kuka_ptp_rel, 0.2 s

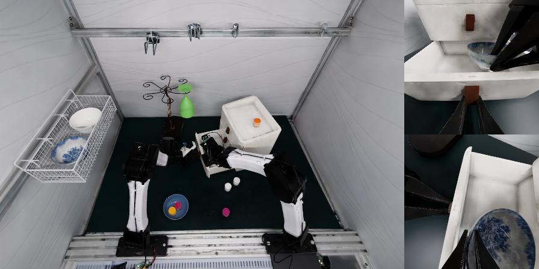R joints 44 117 81 -18 17 14, 400 15 74, 60 17 -78, 39 -92 10, 9. L joints -11 128 62 28 60 35, 429 80 37, 23 -92 -31, -97 -24 -1, 15. Camera -130 65 879, 64 -1 -76, -2 -100 0

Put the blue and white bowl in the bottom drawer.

R: PTP_REL {A1 -0.64, A2 -0.18, A3 -1.14, A4 1.03, A5 -0.37, A6 -0.54}
R: GRIP(0.0)
L: GRIP(11.2)
